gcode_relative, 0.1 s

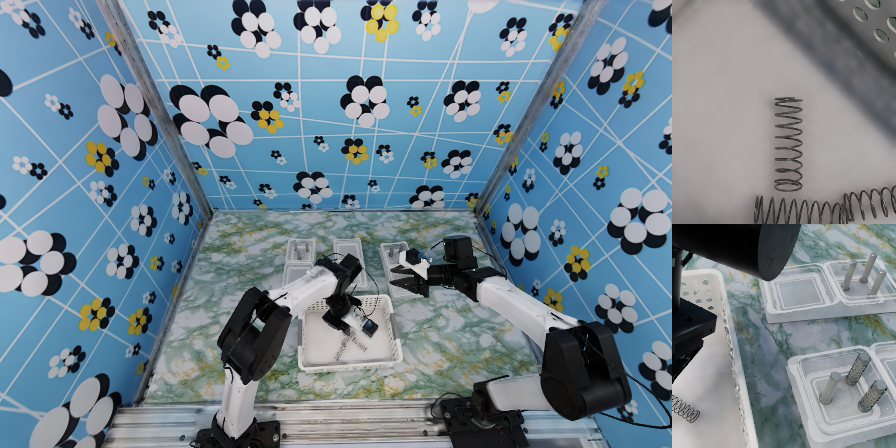R 319 -131 185, 30 85 -43, 95 -29 8, 34. L 231 4 65, -28 -28 -92, -69 73 -1, 30. Camera -74 84 878, 66 -7 -75, -10 -99 1

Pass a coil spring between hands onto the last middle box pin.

T1 G91 G1 X0.0 Y0.0 Z0.0 A0.0 B0.0 C0.0 S35.2
T2 G91 G1 X-3.7 Y-3.3 Z-6.1 A-0.1 B-0.1 C-0.1 S29.6
